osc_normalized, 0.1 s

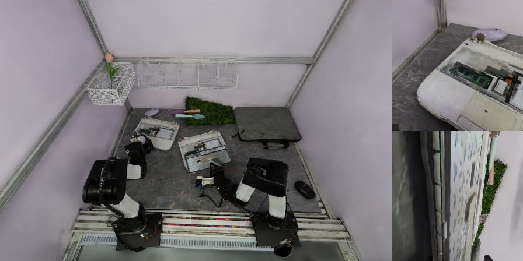R 260 -42 41, 90 29 -32, 30 10 95, 36. L 391 357 108, 91 27 -32, 29 -96 2, 91. Camera -139 49 858, 63 -1 -78, -2 -100 0

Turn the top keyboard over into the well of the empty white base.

[0.014, 0.006, 0.002, 0.001, -0.003, -0.008, 0.23, 0.000, 0.000, 0.000, 0.000, 0.000, 0.000, -1.00]
